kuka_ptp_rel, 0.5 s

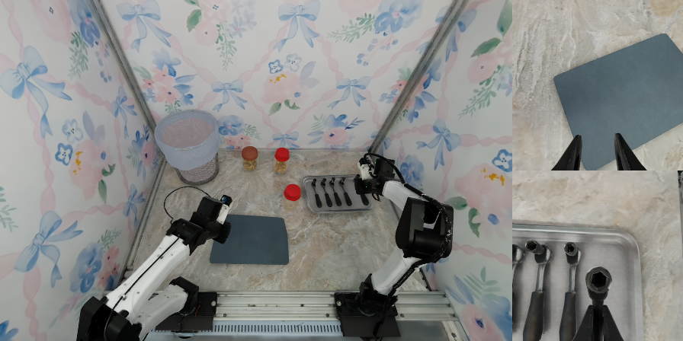R joints -14 104 68 -18 -7 -17, 451 -394 92, 58 -2 -81, 7 -99 8, 10. L joints -25 56 42 -43 1 -1, 228 189 138, 46 -26 -85, -44 -90 4, 31. Camera -117 74 901, 63 0 -78, 0 -100 1

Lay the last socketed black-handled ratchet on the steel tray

R: PTP_REL {A1 -0.52, A2 9.84, A3 4.85, A4 4.59, A5 0.04, A6 0.04}
R: GRIP(0.0)
L: PTP_REL {A1 0.20, A2 0.13, A3 0.11, A4 -0.15, A5 0.37, A6 0.17}
L: GRIP(32.2)
